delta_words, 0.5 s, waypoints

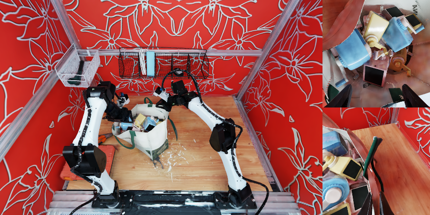R -18 681 610, -79 57 22, 27 1 96, 10. L -182 630 454, 34 93 14, 91 -29 -29, 73. Camera 880, 0 76 65, 100 0 0

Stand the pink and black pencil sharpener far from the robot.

R right 5 down 2 near 3 tipnear 1 ccw 1 tipright 1 close 10 L right 10 down 42 near 6 tipnear 6 ccw 1 tipright 2 close 1
